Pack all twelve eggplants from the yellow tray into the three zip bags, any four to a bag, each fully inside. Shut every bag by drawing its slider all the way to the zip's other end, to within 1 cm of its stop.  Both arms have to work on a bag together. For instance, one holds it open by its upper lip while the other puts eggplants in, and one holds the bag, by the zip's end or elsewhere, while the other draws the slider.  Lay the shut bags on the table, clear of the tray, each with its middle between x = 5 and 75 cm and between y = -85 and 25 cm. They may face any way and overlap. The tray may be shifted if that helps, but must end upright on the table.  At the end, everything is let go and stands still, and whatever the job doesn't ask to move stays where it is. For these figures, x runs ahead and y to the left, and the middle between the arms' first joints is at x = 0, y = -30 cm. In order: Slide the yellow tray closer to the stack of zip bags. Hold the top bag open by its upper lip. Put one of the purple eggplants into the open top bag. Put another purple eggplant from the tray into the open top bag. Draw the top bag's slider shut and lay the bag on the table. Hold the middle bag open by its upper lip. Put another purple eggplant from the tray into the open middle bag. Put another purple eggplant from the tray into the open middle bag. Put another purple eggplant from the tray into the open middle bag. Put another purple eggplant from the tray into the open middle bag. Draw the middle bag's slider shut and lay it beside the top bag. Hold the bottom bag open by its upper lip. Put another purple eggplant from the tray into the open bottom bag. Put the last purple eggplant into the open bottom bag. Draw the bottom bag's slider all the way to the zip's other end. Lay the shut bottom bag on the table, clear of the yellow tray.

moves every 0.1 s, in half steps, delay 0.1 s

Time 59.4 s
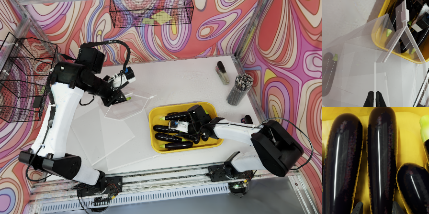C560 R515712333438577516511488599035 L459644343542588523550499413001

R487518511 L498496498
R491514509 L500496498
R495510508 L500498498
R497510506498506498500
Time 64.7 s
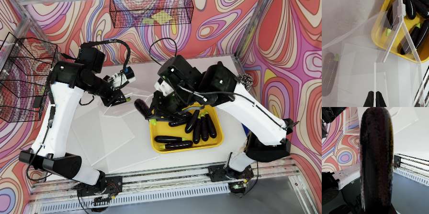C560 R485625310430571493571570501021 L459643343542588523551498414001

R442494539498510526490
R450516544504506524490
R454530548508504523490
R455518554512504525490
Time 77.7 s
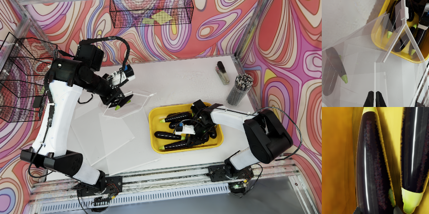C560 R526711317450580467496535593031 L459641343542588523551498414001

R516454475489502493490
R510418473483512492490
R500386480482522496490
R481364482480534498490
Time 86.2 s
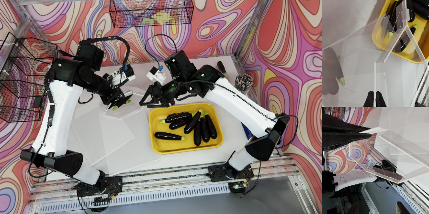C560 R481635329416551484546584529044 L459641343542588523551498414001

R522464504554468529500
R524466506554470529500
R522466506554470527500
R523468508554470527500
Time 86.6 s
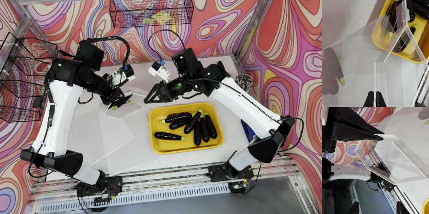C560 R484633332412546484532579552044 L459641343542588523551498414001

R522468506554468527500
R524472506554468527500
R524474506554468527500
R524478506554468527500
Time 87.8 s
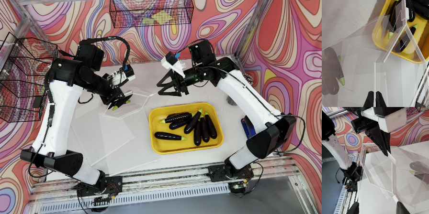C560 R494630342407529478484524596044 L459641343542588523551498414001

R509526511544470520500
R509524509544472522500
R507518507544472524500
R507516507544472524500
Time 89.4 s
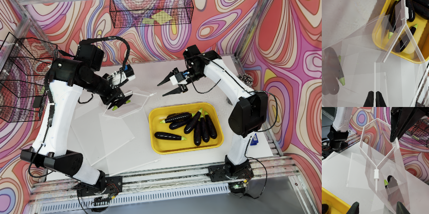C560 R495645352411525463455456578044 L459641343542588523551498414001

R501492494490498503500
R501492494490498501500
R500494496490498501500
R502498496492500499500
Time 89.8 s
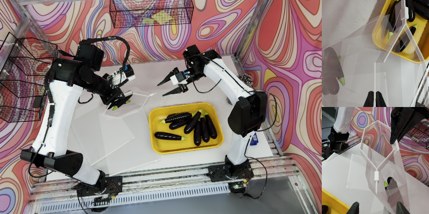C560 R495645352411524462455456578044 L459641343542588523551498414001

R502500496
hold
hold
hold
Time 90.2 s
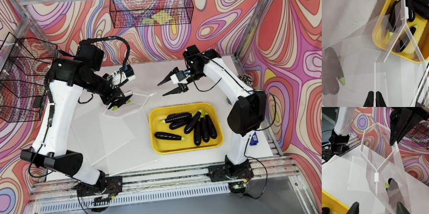C560 R496644352411523461455458579044 L459641343542588523551498414001

R488508501502502502478
R478512502502504504478
R476510502505504507488
R474490496509502507500
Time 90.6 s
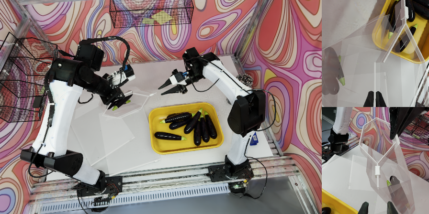C560 R495649353410522462456462581023 L459641343542588523551498414001

R475476488513500507500
R477476484511498507500
R479482482508498505500
R481486484508500503500
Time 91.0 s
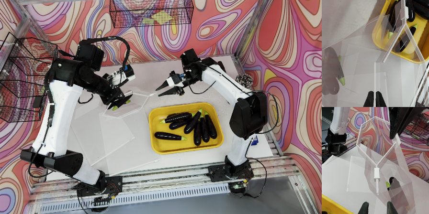C560 R492649352410521463457460581023 L459641343542588523551498414001

R481488482506500503500
R485484485508500503500
R489480489510500503500
R493480493512500503500
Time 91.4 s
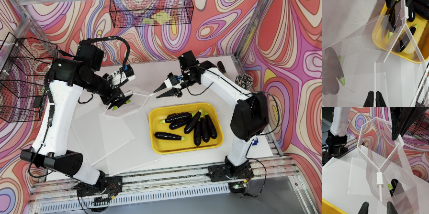C560 R490650350410520462457462582023 L459641343542588523551498414001

R495482493510500501500
R497482492510500501500
R495482492510500501500
R497484494510500501500
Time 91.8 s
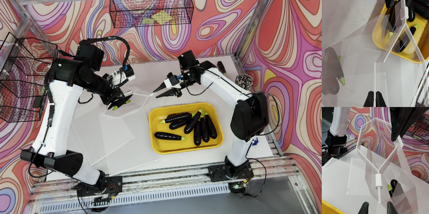C560 R490650350410520462457461581023 L459641343542588523551498414001

R498488498508500501500
R500496502
R498500504
R498500504
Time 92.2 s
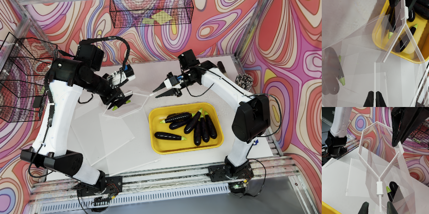C560 R489648349410521462457459580023 L459641343542588523551498414001

hold
hold
R500502502500500500478
R500502500500500500478
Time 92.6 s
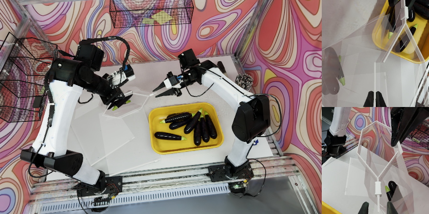C560 R489647349410521463457458580015 L459641343542588523551498414001

R500504500500500500493
R500506500
R500506500
R500504500
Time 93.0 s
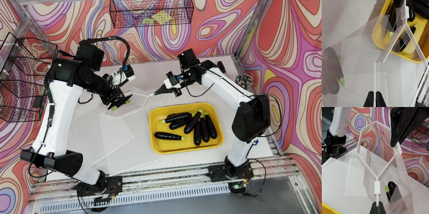C560 R489647349410521463457457580002 L459641343542588523551498414001

R500504500
R500504500
R500504500
R500504500
R500504500
R500504500
R500504500
R500504500
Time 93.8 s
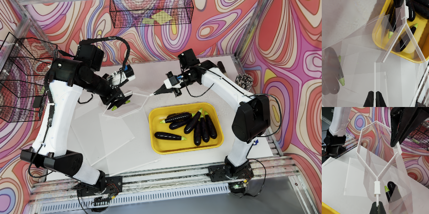C560 R489647349410521463457457579002 L458641343541588523551498414001

R500504500
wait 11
L502500500500502498517
L502500500500502498517
L502500500500500498513
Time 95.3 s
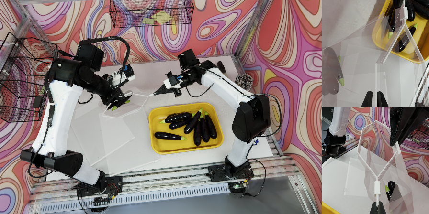C560 R489648349410522463457458580002 L459641342542588523551498414011

R500494500
R500492498 L496502502
R500492498 L496502502
R500492498 L500492504504498502500
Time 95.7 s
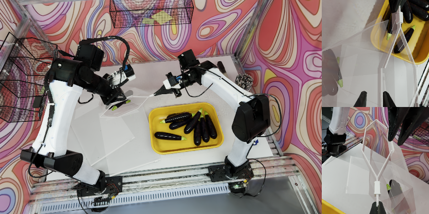C560 R489649350410523463457459580002 L459640342543587522550497414017

R500492498 L505480507506498503500
R504492500 L515468515512496501500
R506494501 L524460522518496500500
R514496501 L540472530522496498500
R522500504500496504499 L551482541528496496500
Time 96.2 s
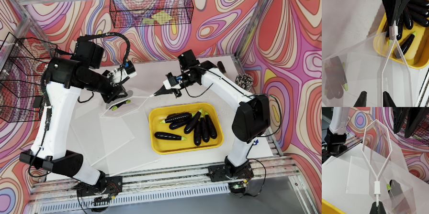C560 R489649349410523463457459580002 L463634343545584529549504413017

R527500510 L567496538535498495500
R530498521 L576504531541500494500
R524500520 L558498527537498495500
R525502518500500504499 L561492535541496492500
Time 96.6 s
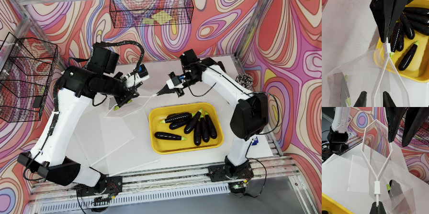C560 R492649351410523462456458579002 L474637344548580536544513411017

R525502518 L569492542545496490500
R521500518 L555498537537494493500
R515498517 L559494537537496491500
R507500509 L554486543537494489500
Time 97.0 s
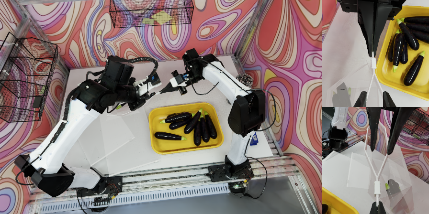C560 R495650353410523462456457579002 L485640345552573545541526412017

R503496506 L549490538535494489500
R503496506 L539496536529496492500
R501496508 L525498534521494492500
R501496508 L515498531517494493500
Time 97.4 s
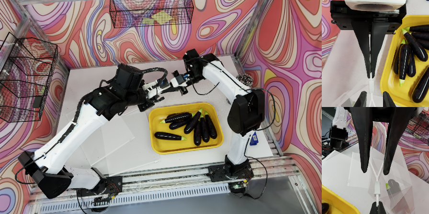C560 R496650353410523462455457579002 L492643348554566553540535415017

R501496508 L512498525512494495500
R502496504 L506500523510494497500
L502504520508496499500
L500508518506496501500
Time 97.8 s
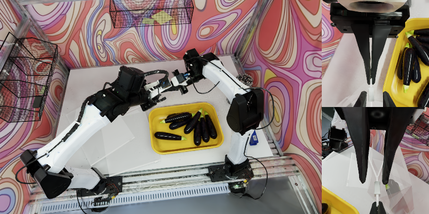C560 R496650354410522462456457579002 L493644350555563555541537417017

L498510518504496500500
L499512516
L499512514
L499508512
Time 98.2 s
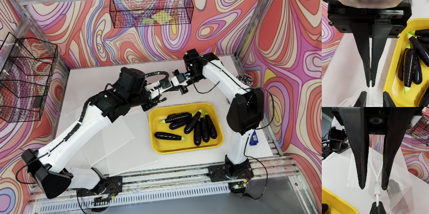C560 R496650354410522462456458579002 L494646351555562556542537417017

L497506510
L497504510
L497504510
L497504510
L497504508
L497504508
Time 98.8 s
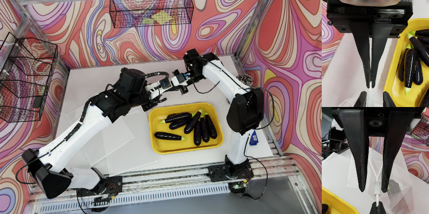C560 R496650354410521462456458579002 L494646351555562556542538417017

L497502508
L497502506
L499502506
L500502504
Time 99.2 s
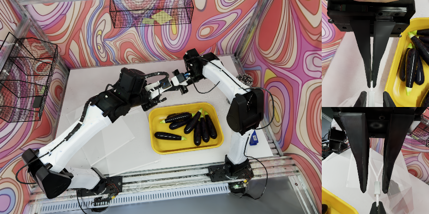C560 R496650354410521462456457579002 L494646351555562557542538418017

hold
hold
hold
hold
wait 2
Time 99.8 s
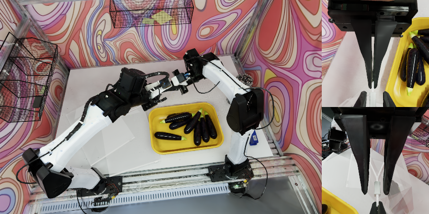C560 R496650354410521462456457579002 L494647352554562557543538418017

hold
L500500500500500500483
L500500500500500500483
L502502496498500502493
L502502496498500502494
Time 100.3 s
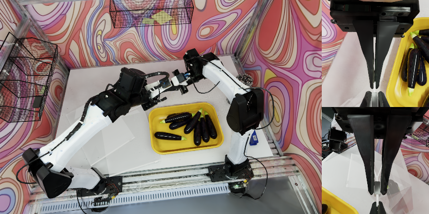C560 R496650354410521462456457579002 L494646352554561558543539419007

L502502496498500502494
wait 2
L479502484498502502494
L461504468496504504494
L438502450496504504494
L417500437494504503494
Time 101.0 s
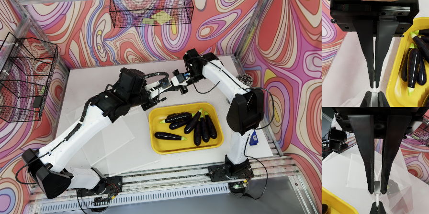C560 R496650354410521461456457579002 L493646352555561558543539418007

R505500507 L421498441495504506494
R509500511 L413498438495504506494
R509502509 L417500441496504504494
R507504509 L434504448496504504494
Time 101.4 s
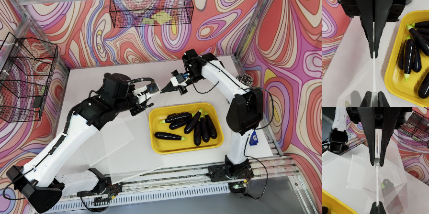C560 R495649353410520461456458579002 L482645345555561557542539418007

R504504504 L431504444496504504494
R502504502 L429502442496504504494
R500504502 L438504448494504503494
L435504444494504501494
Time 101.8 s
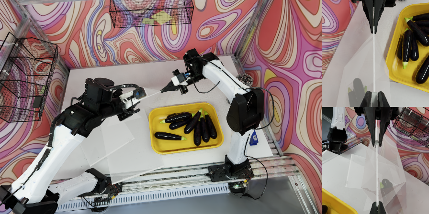C560 R496649354410520462457457579002 L472643339555561557541539418007

R500504500 L433504442494504501494
R500504500 L442506447496504502494
R498504500 L442504447
R498504500 L444502449
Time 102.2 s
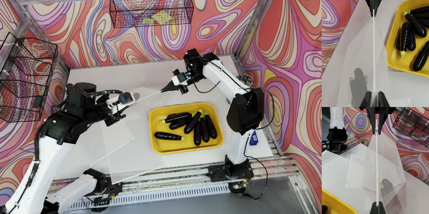C560 R496649354410520462457458580002 L462642334555561557541539418007

R498504500 L444502451
L463502461
L471500465498502500494
L473500469
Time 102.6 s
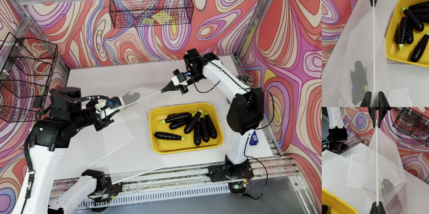C560 R496649354410521462457458580002 L455642330556561556541538417007

L469498469
L472498471498498500494
L476496474
L480496478
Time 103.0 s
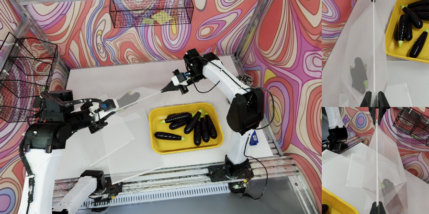C560 R496650354410521462457458580001 L451642327556561556541538417007

L480494478
L480494480500496500494
L482492480
L487494483
